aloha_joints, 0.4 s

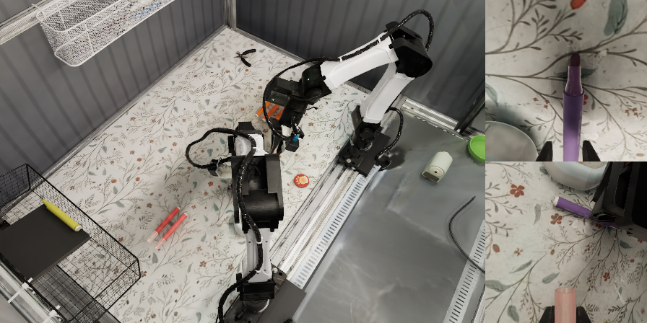R joints 36 78 43 -30 -28 -83, 189 -66 98, 1 60 -80, 81 47 36, 14. L joints -50 105 66 -53 0 -67, 197 68 36, -2 2 -100, 28 -96 -3, 24. Camera -95 497 998, 32 -44 -84, -81 -59 0
[-0.876, 1.826, 1.146, -0.917, -0.001, -1.163, 0.25, 0.621, 1.366, 0.754, -0.521, -0.490, -1.457, 0.15]

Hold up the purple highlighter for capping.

[-0.865, 1.865, 1.113, -0.821, -0.002, -1.146, 0.25, 0.621, 1.366, 0.754, -0.521, -0.490, -1.457, 0.00]
